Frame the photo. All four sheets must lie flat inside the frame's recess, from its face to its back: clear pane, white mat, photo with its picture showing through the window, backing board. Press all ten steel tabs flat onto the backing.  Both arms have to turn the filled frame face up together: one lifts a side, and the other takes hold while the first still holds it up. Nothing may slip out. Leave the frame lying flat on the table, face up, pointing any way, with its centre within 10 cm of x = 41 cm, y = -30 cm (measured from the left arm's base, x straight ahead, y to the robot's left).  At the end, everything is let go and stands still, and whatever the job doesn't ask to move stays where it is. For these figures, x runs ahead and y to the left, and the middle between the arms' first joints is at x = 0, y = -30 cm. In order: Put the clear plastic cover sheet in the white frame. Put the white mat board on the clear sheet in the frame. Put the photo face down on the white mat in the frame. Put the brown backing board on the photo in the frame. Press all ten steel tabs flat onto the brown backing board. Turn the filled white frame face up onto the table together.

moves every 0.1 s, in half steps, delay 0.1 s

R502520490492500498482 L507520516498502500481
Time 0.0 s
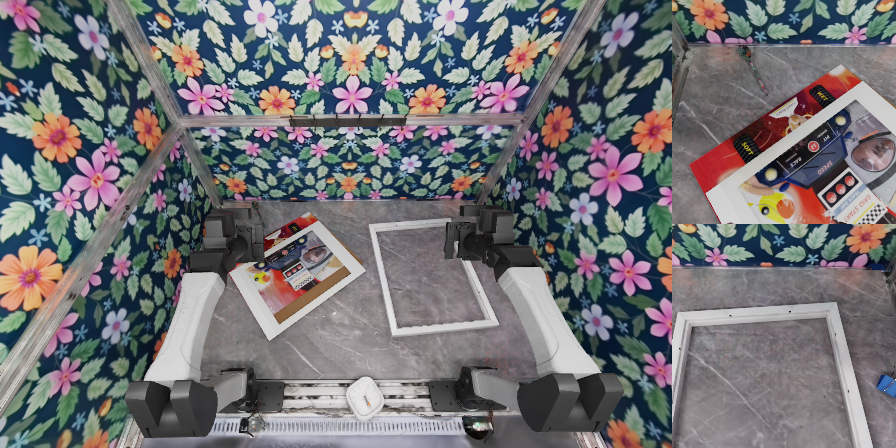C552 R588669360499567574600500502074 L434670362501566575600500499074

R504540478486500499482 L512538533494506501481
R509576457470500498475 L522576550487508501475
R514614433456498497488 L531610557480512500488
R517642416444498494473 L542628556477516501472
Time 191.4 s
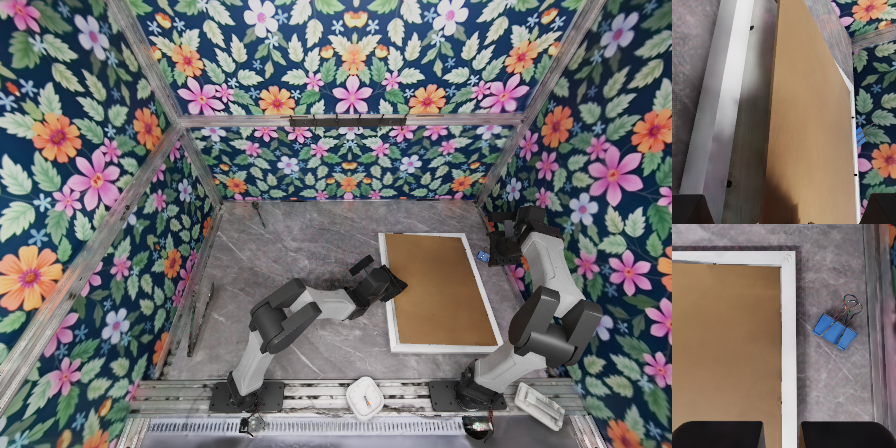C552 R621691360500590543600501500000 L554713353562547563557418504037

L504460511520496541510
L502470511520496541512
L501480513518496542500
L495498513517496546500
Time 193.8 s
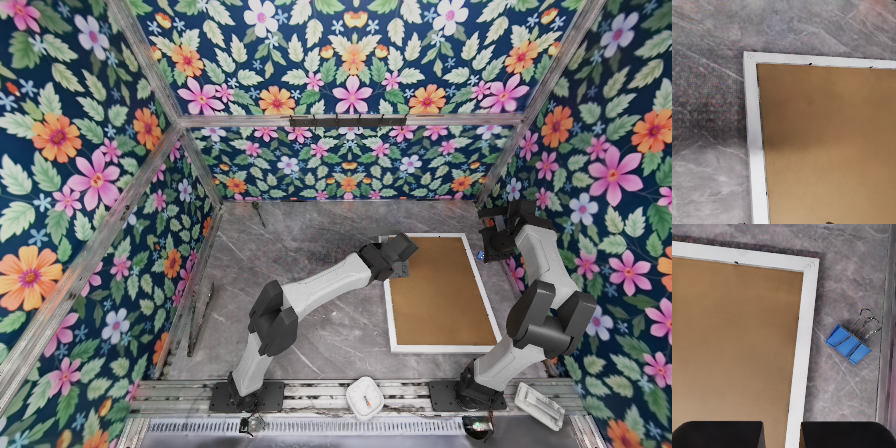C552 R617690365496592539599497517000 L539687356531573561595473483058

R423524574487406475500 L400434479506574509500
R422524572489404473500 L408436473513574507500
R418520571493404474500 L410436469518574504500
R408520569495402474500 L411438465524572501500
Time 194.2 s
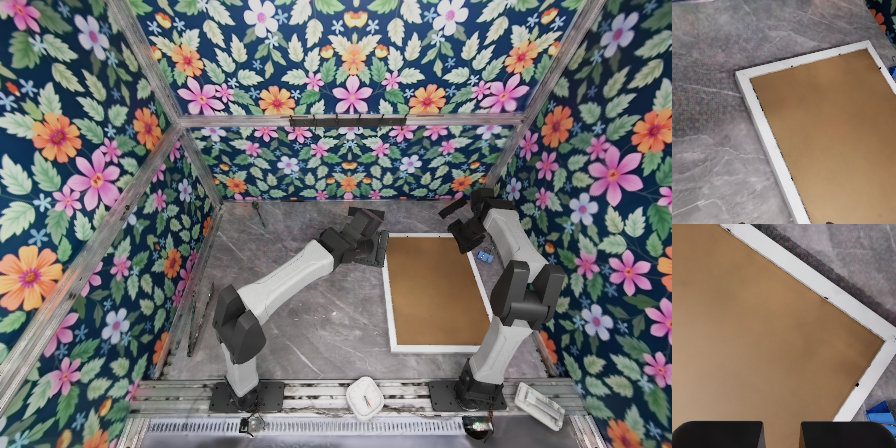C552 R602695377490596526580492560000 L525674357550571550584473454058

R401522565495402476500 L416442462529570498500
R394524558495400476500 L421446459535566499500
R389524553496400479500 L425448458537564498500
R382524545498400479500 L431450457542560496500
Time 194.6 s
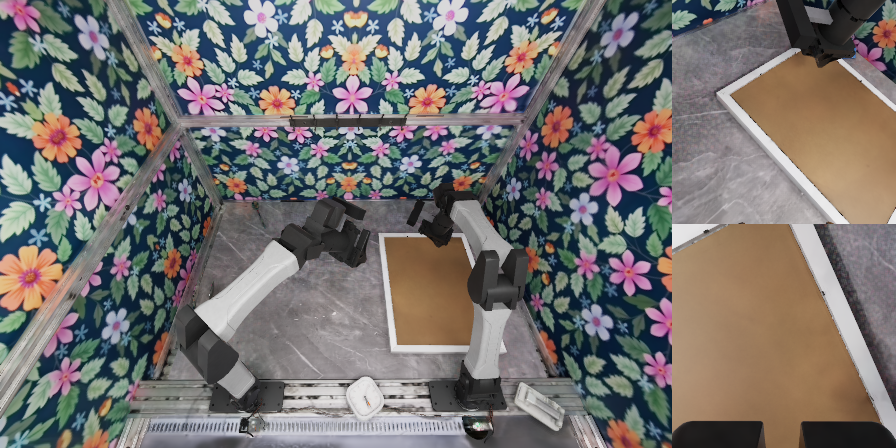C552 R584700386489598515540491591000 L513662352568562540564478426058

R377524542498400481500 L434454456544558495500
R373524531498402481500 L447470460538546496500
R370526526497402483500 L462484468531536498500
R370530514497404483500 L478502479520524502500
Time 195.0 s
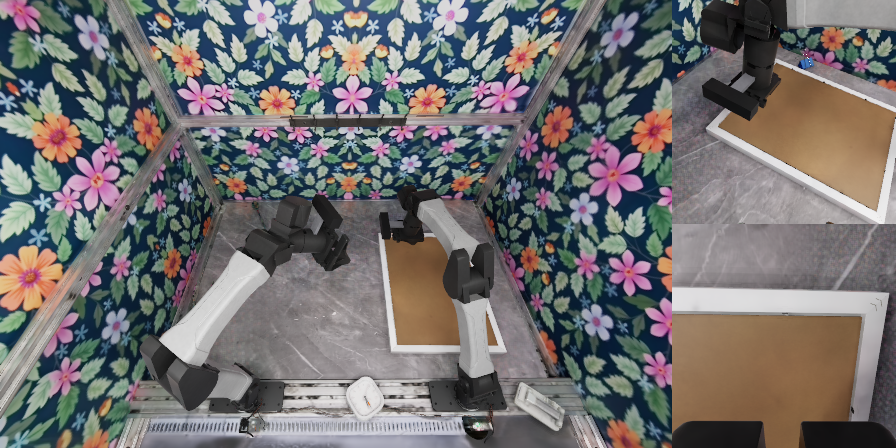C552 R563704390492599506491493599000 L504652347581550532541491409058

R372534508497406485500 L486512489511512504500
R407534503496430489500 L487518495505504505500
R442534502498452491500 L486518497
R474520505499472496500 L484518499
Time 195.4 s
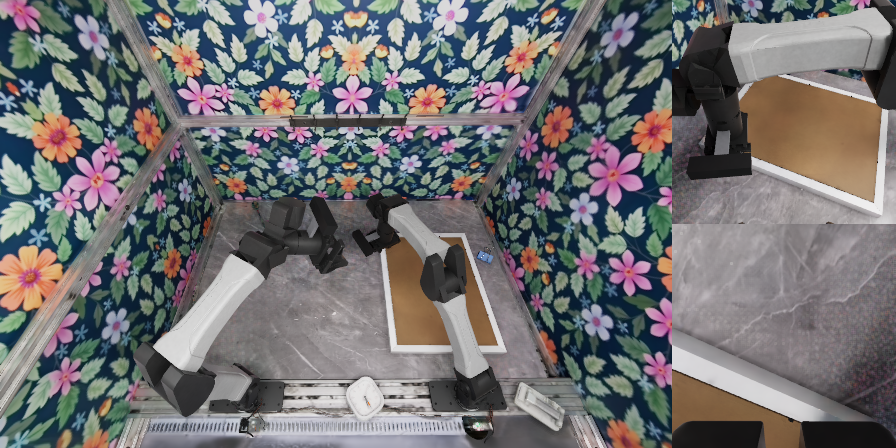C552 R544710390497600500451498587000 L504650345584547527533496406058

R495508505501484496500 L484518499503498505500
R497504505500490498500 L487512501
R497502504500494498500 L491504502
R495502503 L495500503
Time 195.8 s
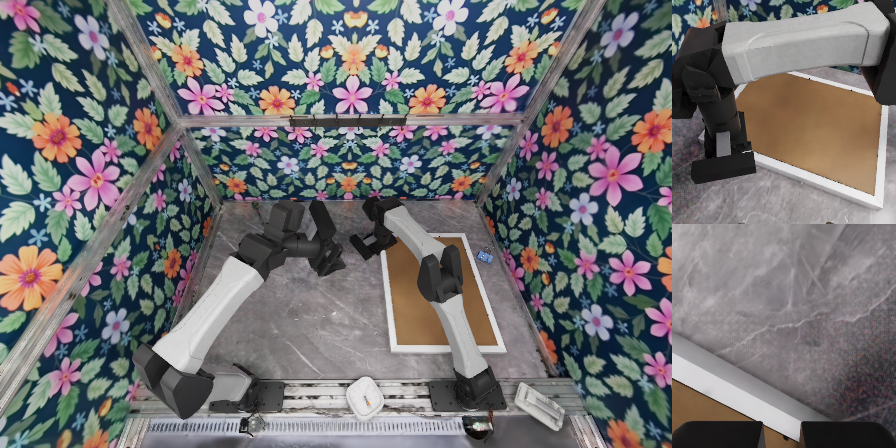C552 R542711390498600500445499583000 L502653344583548527533496406058

R495504503 L495500503
R496504501 L497502504
R498504500 L497502504
hold
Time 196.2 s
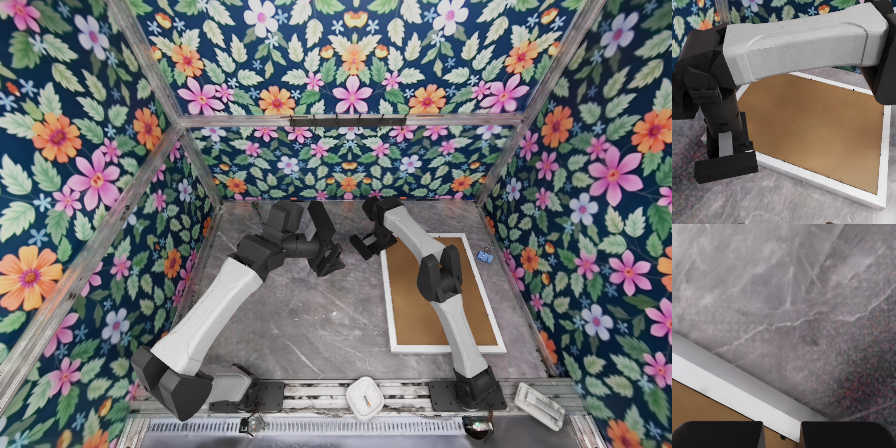C552 R542712391498600500444499583000 L502652344583548528533497406058

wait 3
R500504500
R500510498498500500500
R503516496
R503522495495500497500
R501526494493500496500
R503530495493500496500
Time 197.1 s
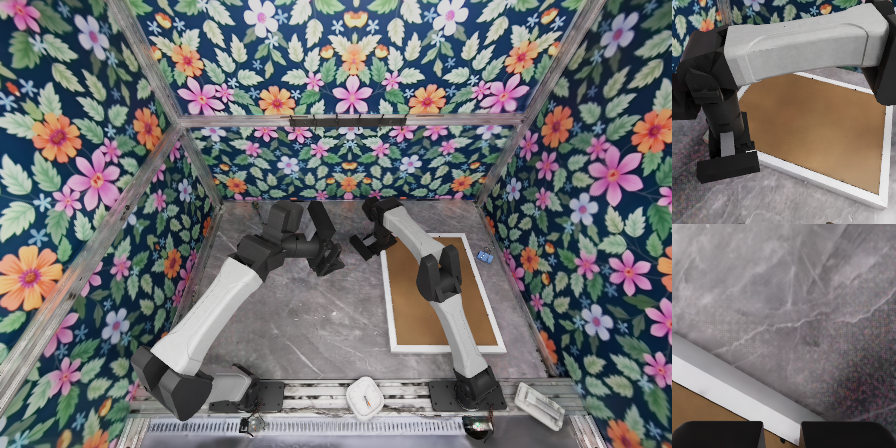C552 R542713391499600499443500582000 L502653344583548528534498406058

R503528496
R504530493494500499500
R512570464477502495500
R519612437460506494500
R568644418448512475500
R618676404440518453500
R614678403440518455500
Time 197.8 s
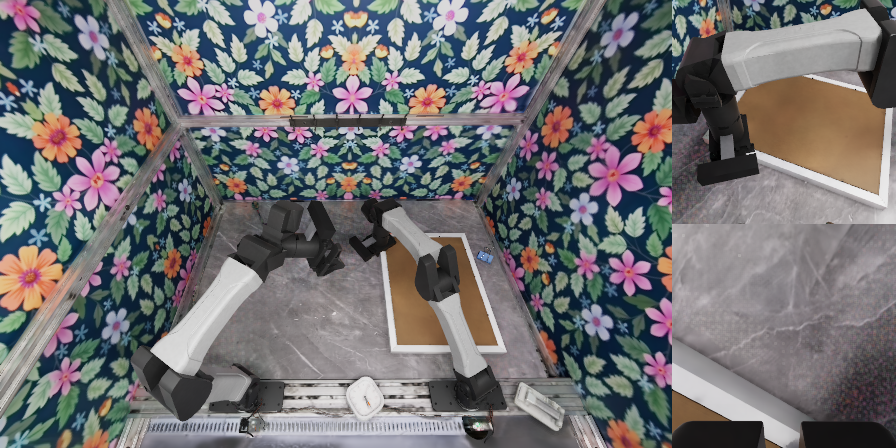C552 R542715391500600498443502582000 L502653344583548529534498406058

R609674406441518457500
R551656411446514485500
R493640415449508510500
R496644413447508507500
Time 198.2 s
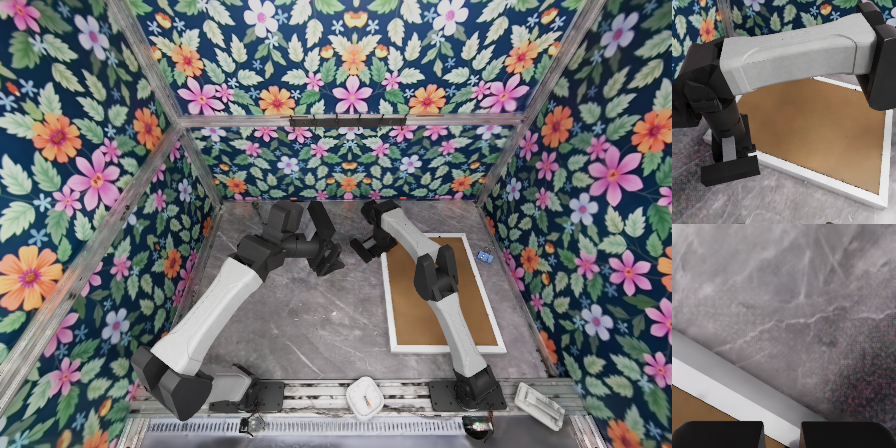C552 R544716391505600497443505582000 L502653344583548529534498406058

R500646412445508507500
R500648412445510507500
R500650410445510507500
R500650410445510507500
R500648410446510505500
R500646412445510507500
R500648412445508507500
R500648410446508505500
R500650410446508505500
R500648410446510505500
R500648412446510505500
R500648410446508505500
R500500500500500500500
hold
R500506498
R499508496
R499508496
R498494498500500502500
R498480500504500503500
R514472519509502506500
R532464535512502509500
R562464556518502512500
R588464578524504513500
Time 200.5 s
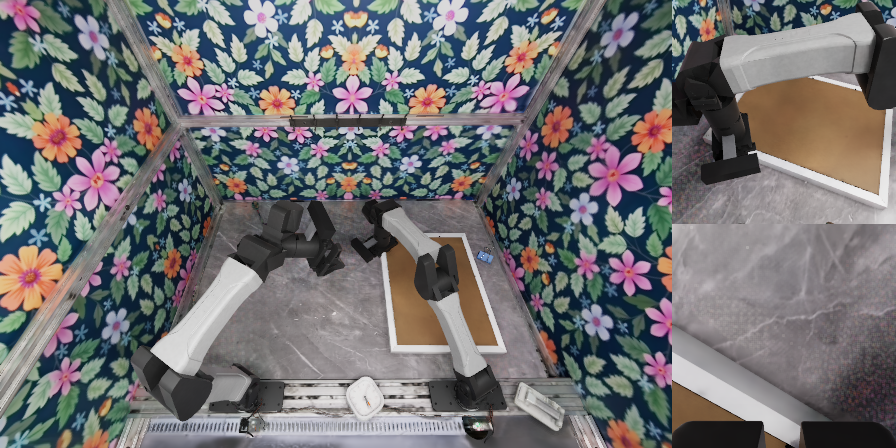C552 R546716392504600498443504582000 L502653344583548529534498406058

R601464576522502513500
R599466563518498510500
R565472542514494509500
R532480525509494508500
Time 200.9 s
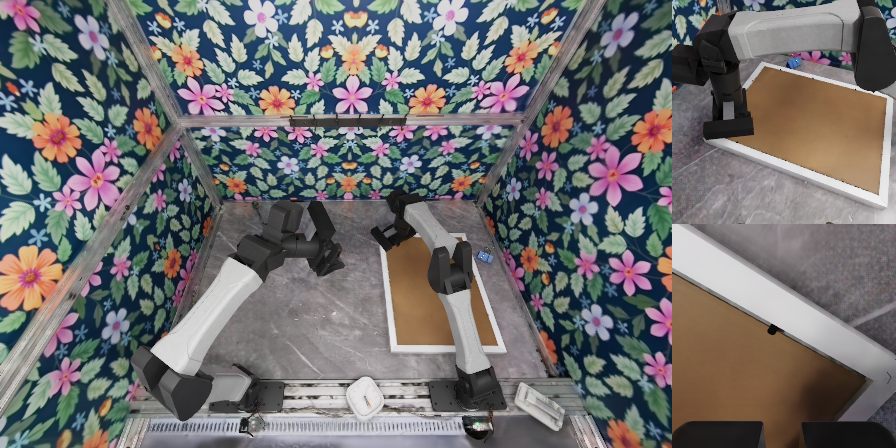C552 R564716405501600508447494585000 L502653344583548529534498406058

R507482508505494505500
R495480503505494505500
R491480502505496505500
R492480500505498505500
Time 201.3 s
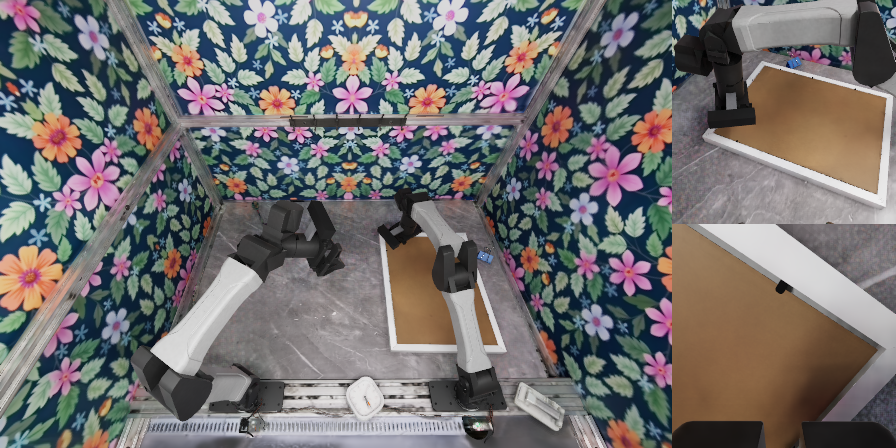C552 R568716407500600509446493584000 L502653344583548529534498406058

R492482500505498505500
R494482499505498505500
R494480499503500505500
R492480498
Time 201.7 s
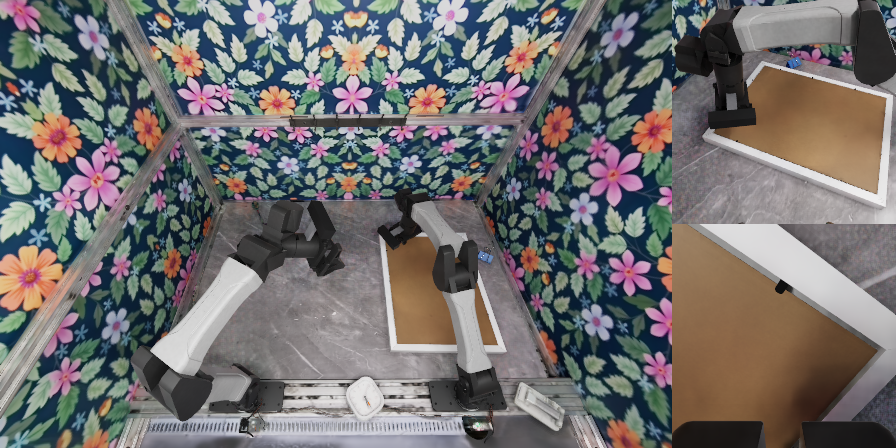C552 R568716407500600510445492583000 L502653344583548529534498406058

R494480501
R496480501
R497482504
R499486504
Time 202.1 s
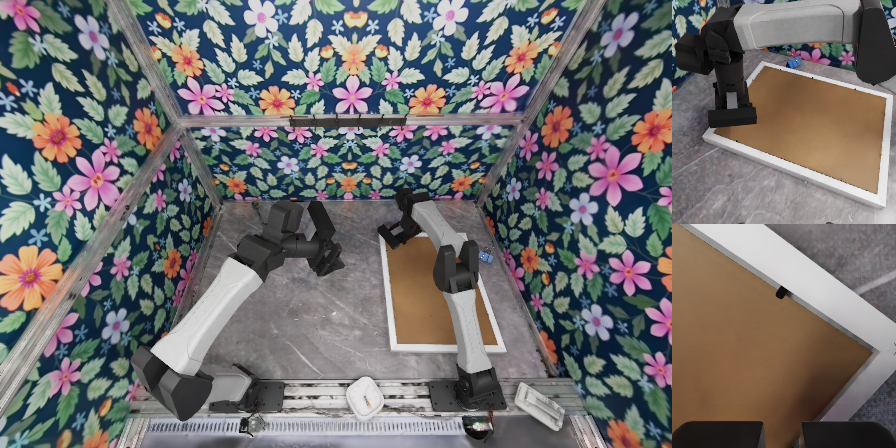C552 R567715407498600510445491583000 L502653344583548529534498406058

R499492504
R499496504
R499496504
hold
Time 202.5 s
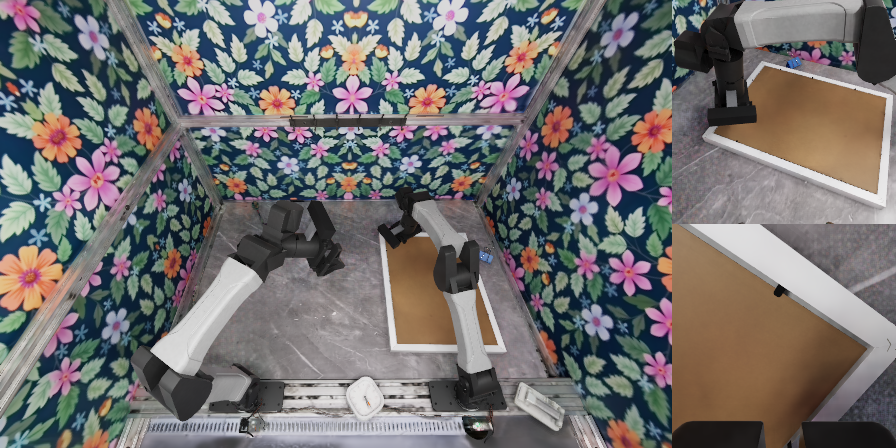C552 R567714407498599510445490583000 L502653344583548529534498406058

hold
R500506498
R502506498
R502506498
R500506498
R500506498
R502506498
R500508500500500500500
R497512504
R498518502
R498524500498498500500
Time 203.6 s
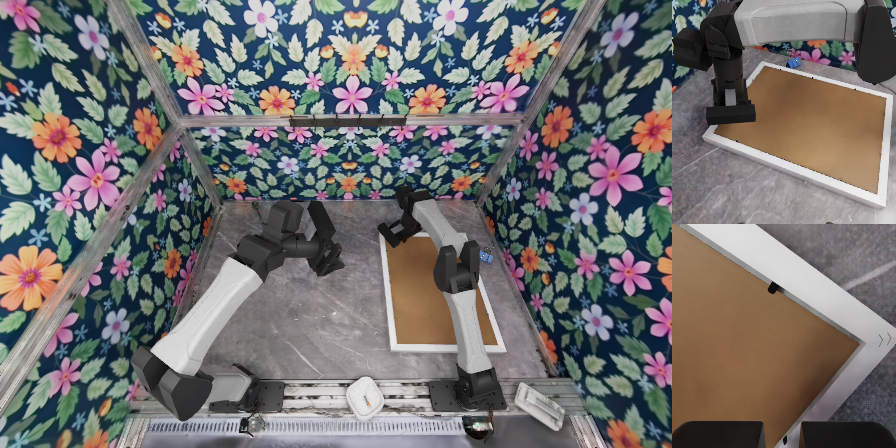C552 R567713408497599512445489583000 L502653344583548529534498406058

R499532496494498499500
R500538490490498498500
R500548488490498498500
R501556486488498498500
R487610442464502507500
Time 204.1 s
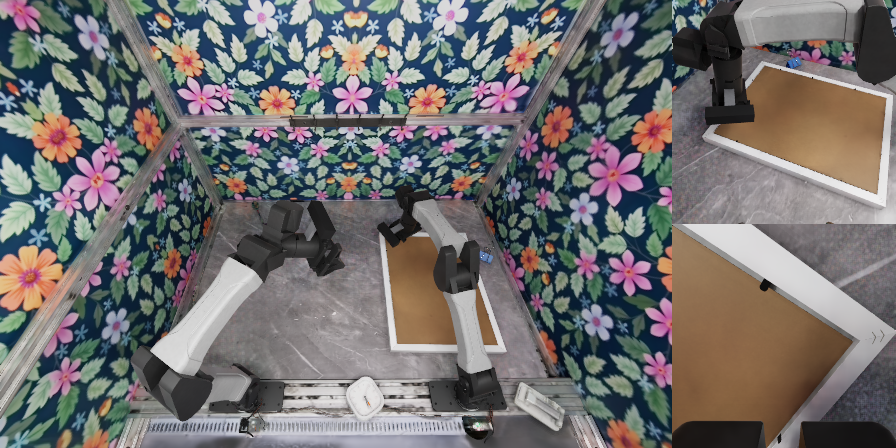C552 R567713408497599513446488583000 L502653344583548529534498406058

R472660398439504516500
R463700345414512523500
R452738296392518529500
R453738302394518527500
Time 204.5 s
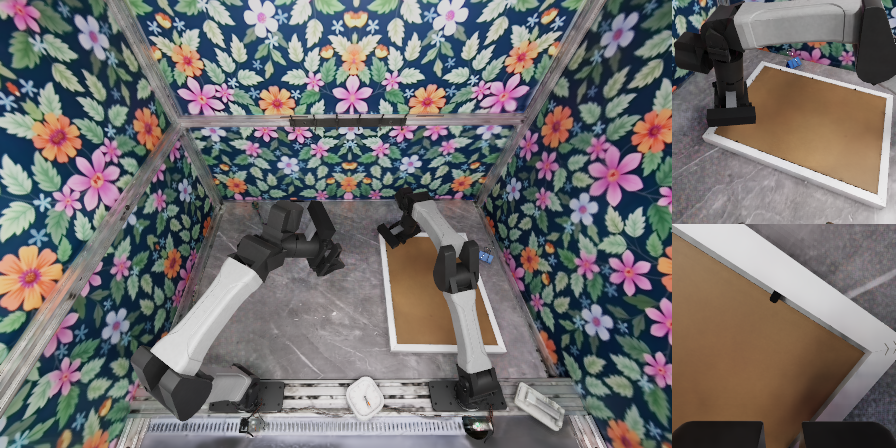C552 R566715406495600508447491584000 L502653344583548529534498406058

R456732317401516524500
R464700368427508519500
R472674408446502515500
R472680406444502515500
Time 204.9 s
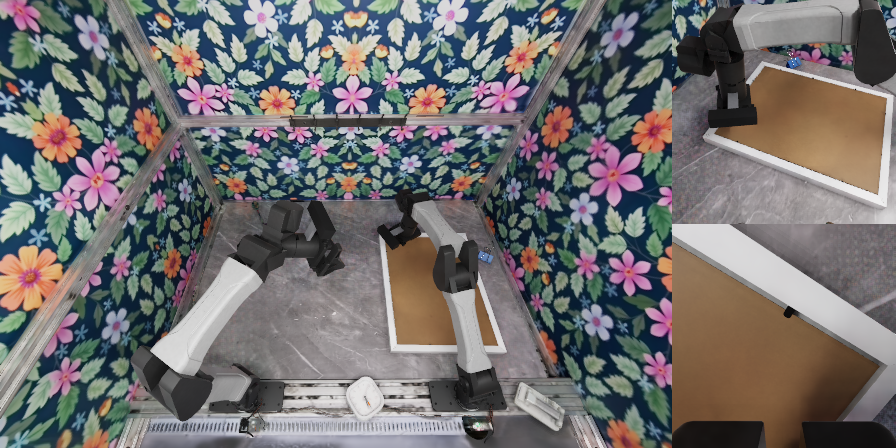C552 R566717403493600504448494585000 L502653344583548528534498406058

R471686404442502514500
R472690400442500514500
R472690400442500514500
R472688400440502514500
R472688398440500514500
R472688400442502514500
R472690400442502514500
R472688398440500514500
R472688398440500514500
R472686400440502514500
R471688402442502514500
R472690400442500514500
R500500500500500500500
R500500500
R499510496
R499510496
R498496498500500502500
R498482502504500503500
R517476508506504501500
R538468512508506500500
R568468518511512498500
R599472523511518496500
R620480523509520494500
R625490518506520491500
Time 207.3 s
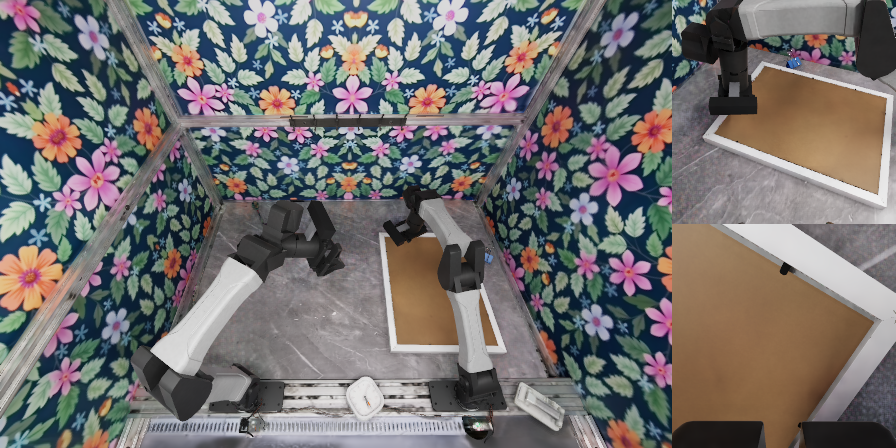C552 R574713406493599508454490588000 L502653344583548528534498406058

R620496513506518491500
R614496511506516489500
R586504508504510491500
R561512500500504492500
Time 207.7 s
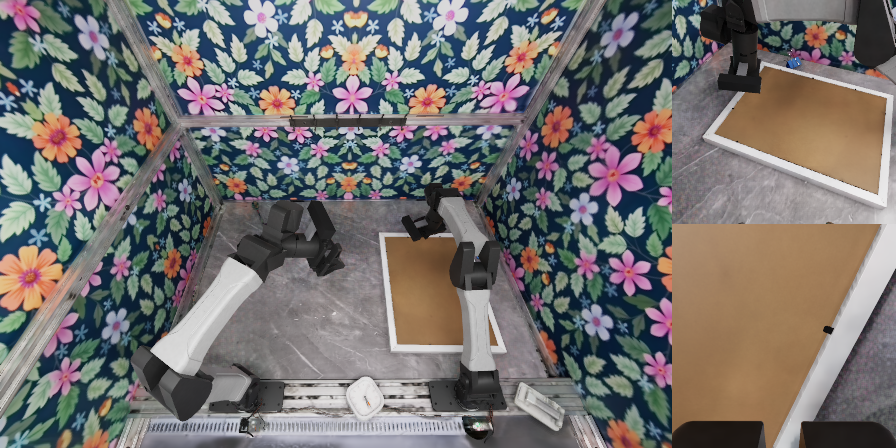C552 R591712408497599511465489593000 L502653344583548528534498406058

R533514501499500494500
R519514498497498495500
R513514497497498495500
R511514496497496495500
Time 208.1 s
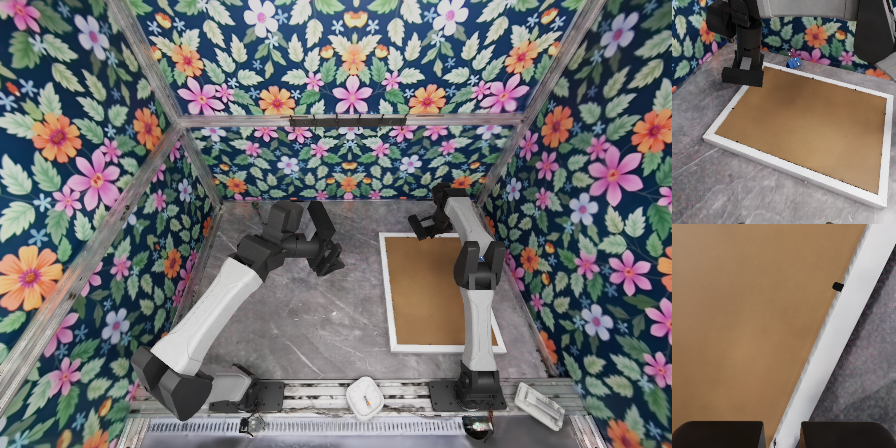C552 R596712408498599512467488594000 L502653344583548528534498406058

R511514496497496495500
R513514497497498495500
R509514496
R507510497
R505508497
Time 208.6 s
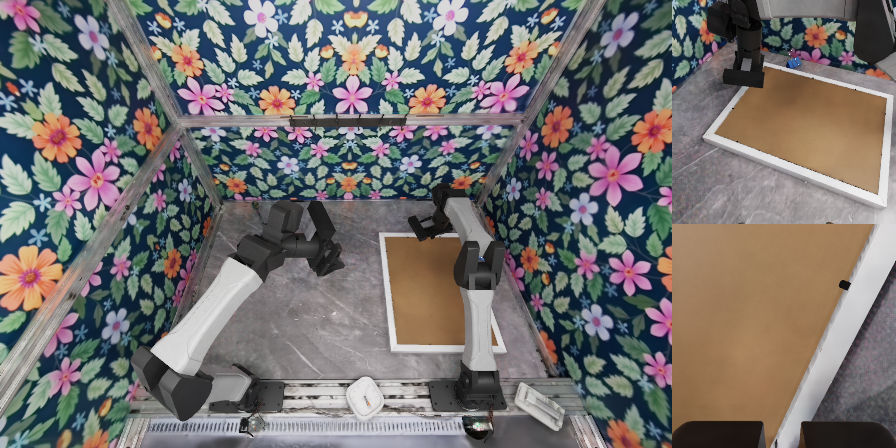C552 R597713408500599511465489593000 L502653344583548528534498406058

R502504498
R502504498
R500504498
hold
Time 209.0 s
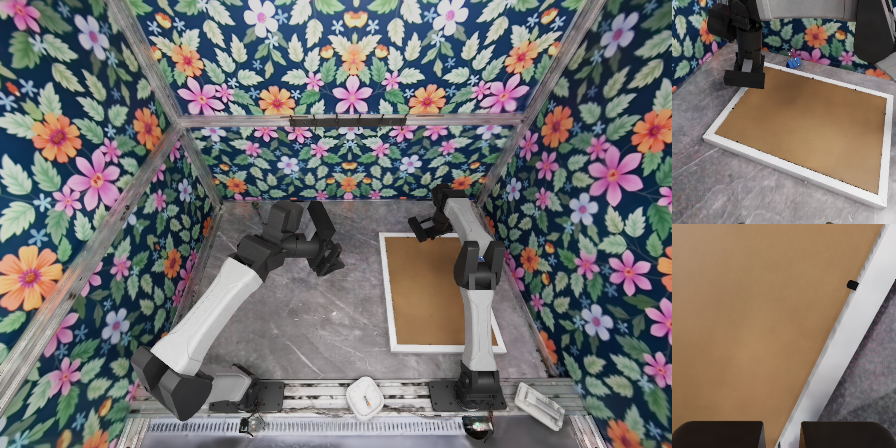C552 R597714408500599511465490593000 L502653344583548528534498406058

hold
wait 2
R502502498
R506504499
R505506497498500500500
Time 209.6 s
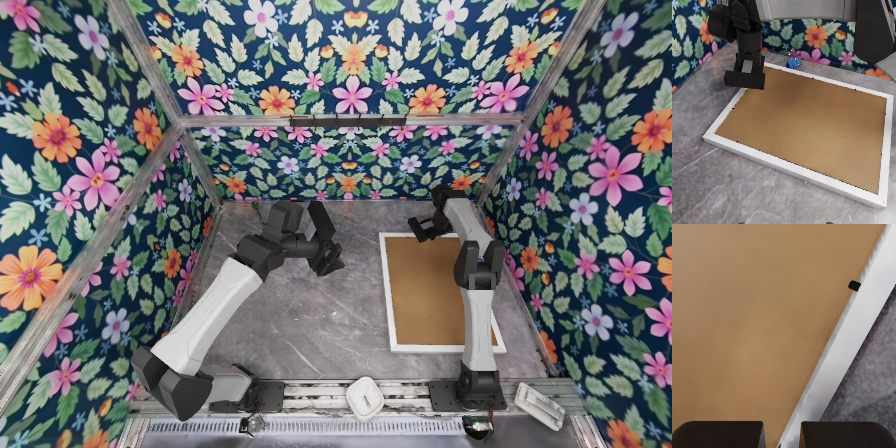C552 R597714407500599510465490593000 L502653344583548528534498406058

R504506499
R504512499496500501500
R505518497
R505526497494500501500
R503536495492500500500
R483590456470504514500
R463642415449506528500
R449686363425516536500
R434728308399524544500
R434726315401522543500
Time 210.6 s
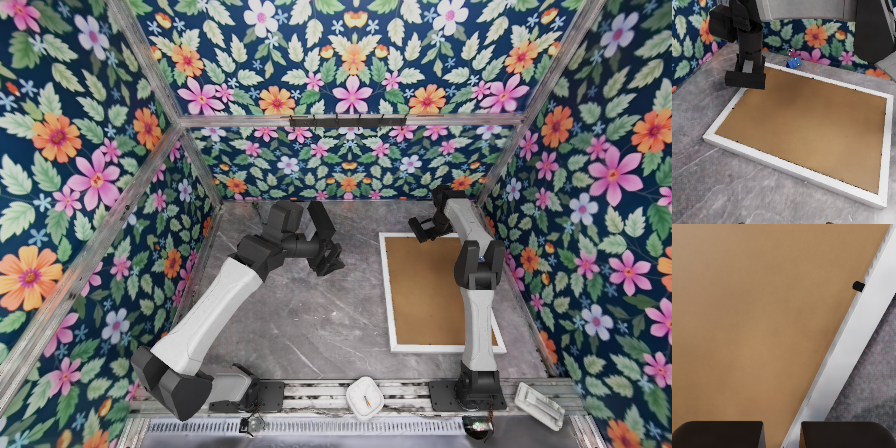C552 R597715406499600509466492593000 L502653344583548528534498406058

R435718329410522541500
R445682382436514532500
R452664418451506529500
R452666416451506529500
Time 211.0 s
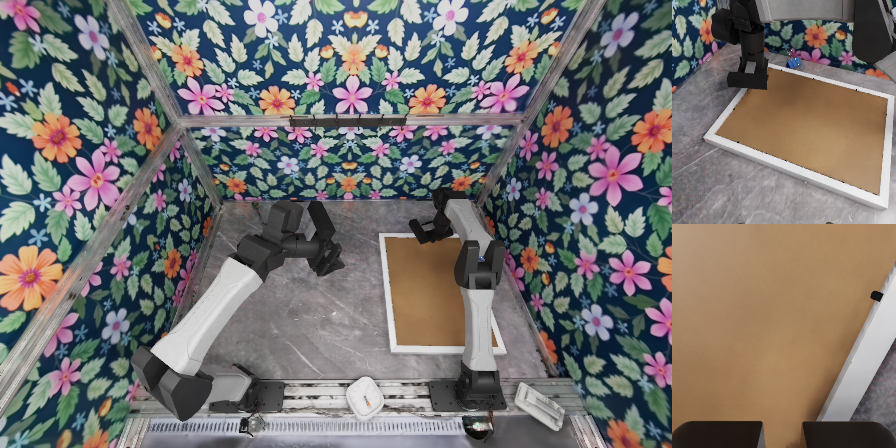C552 R597717404496600504467495594000 L502653344583548528534498406058

R451676412447506528500
R451678412445506527500
R451678410445506527500
R451680412447506528500
R451678412447506528500
R451678410445506527500
R452678408445506527500
R451678412447506528500
R451678412447506528500
R451678410447506528500
R451678410445506527500
R450678408445506527500
R451678412447506528500
R500500500500500500500
hold
R497516483
R495516483
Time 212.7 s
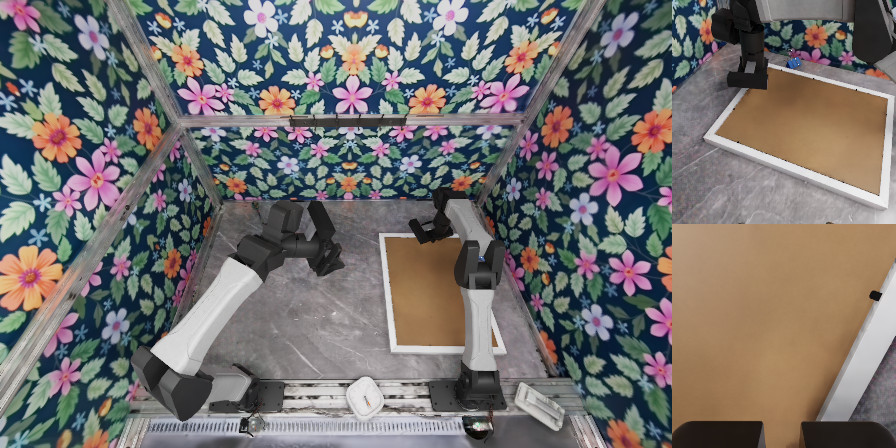C552 R597717404496600504467495594000 L502653344583548528534498406058

R495516483493500503500
R495516483491500502500
R495516485491500502500
R495502487496500501500
R496488489500500502500
R516480481500510502500
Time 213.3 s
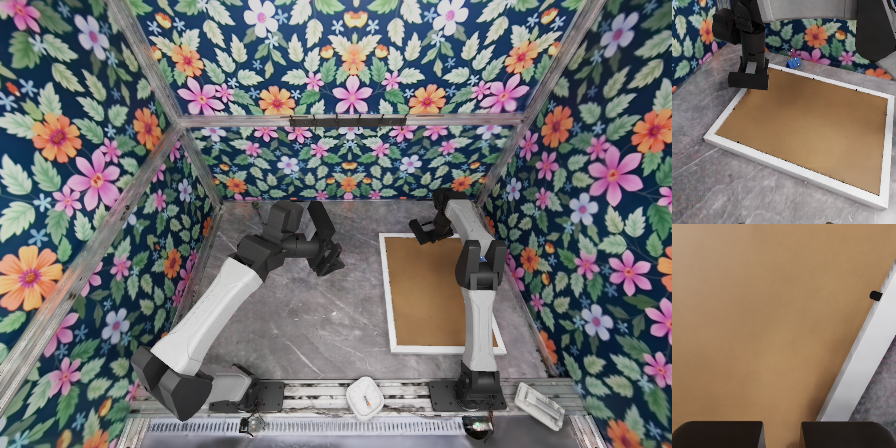C552 R597717403496600505467494594000 L502653344583548528534498406058

R535472479500518502500
R566472467498530500500
R591470456496542499500
R603472448496548497500
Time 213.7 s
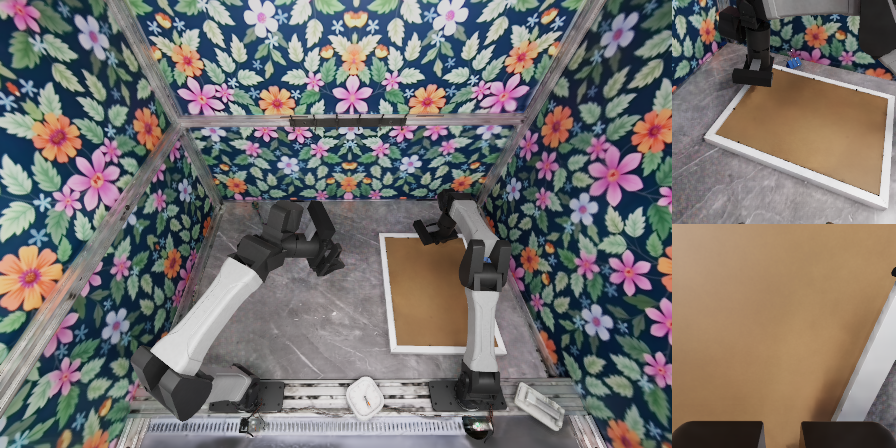C552 R602716400496600503474496597000 L502653344583548529534498406058

R602472443495550495500
R571482455495538497500
R541486472496526497500
R515482489500514498500
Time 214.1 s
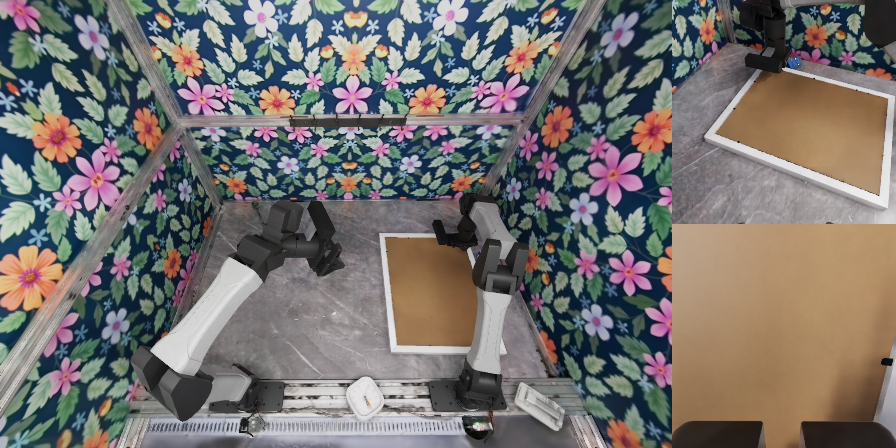C552 R618717392497600498496502600000 L502653344583548529534498406058

R503484495502508498500
R500482498503506496500
R501482496
R501482496
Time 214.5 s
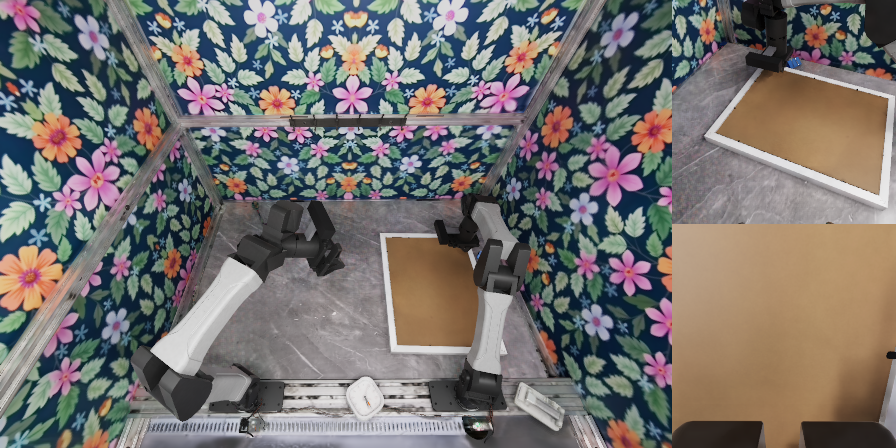C552 R618717391497600497499503600000 L502653344583548529534498406058

R500482498
R500482500
R502484502
R501484504
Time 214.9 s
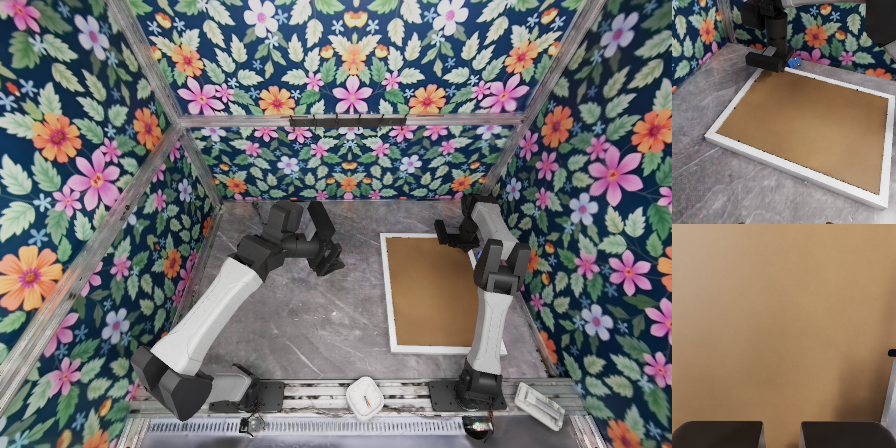C552 R619716390498600497501503600000 L502653344583548529534498406058

R502486502
R502492502
hold
hold
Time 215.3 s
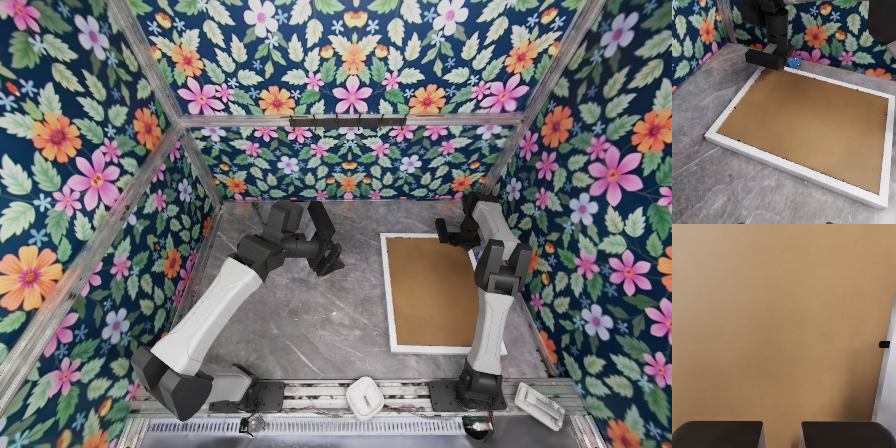C552 R619714390499600499502502600000 L502653344583548529534498406058

R498504502
R498504502
R498504502
R498504502
R498504502
R498504502
R498504502
R498504502
R505504505502500502500
R513504507504502501500
R511504506
R509506506
R507508506
R505512505500500500500
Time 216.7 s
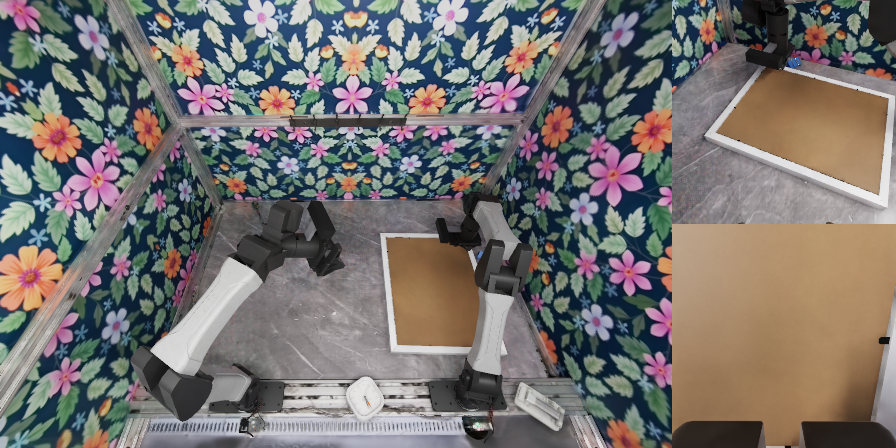C552 R620714391499600499502501600000 L502653344583548529534498406058

R506518501
R504524499496500501500
R504532499493500503500
R503540496493500503500
R459582481484500527500
R415620466475500550500
